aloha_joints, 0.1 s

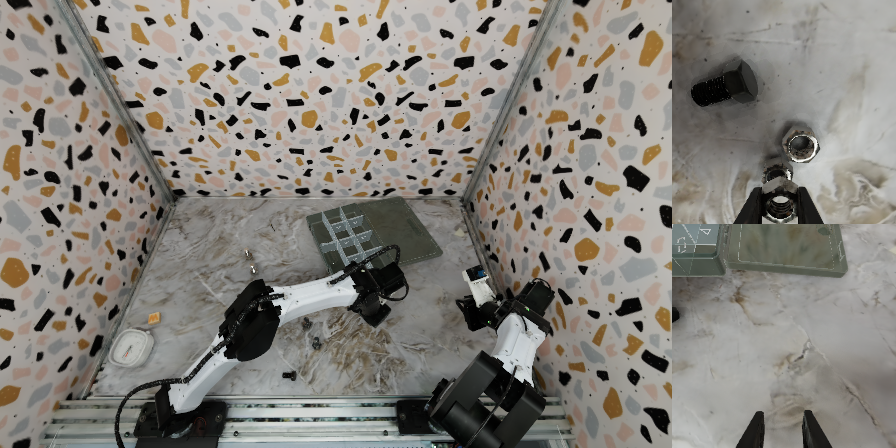R joints -45 66 38 -38 -40 -56, 246 -397 123, 68 24 -69, 33 -94 0, 25. L joints -63 139 119 -56 -4 -14, 250 -162 43, 17 -19 -97, -74 -67 1, 22. Camera -131 -47 883, 65 -2 -76, -1 -100 1
[-1.097, 2.420, 2.077, -0.979, -0.061, -0.251, 0.23, -0.787, 1.149, 0.665, -0.666, -0.704, -0.974, 0.26]

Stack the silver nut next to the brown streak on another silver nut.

[-1.095, 2.421, 2.069, -0.974, -0.067, -0.248, 0.00, -0.787, 1.149, 0.665, -0.666, -0.704, -0.974, 0.26]
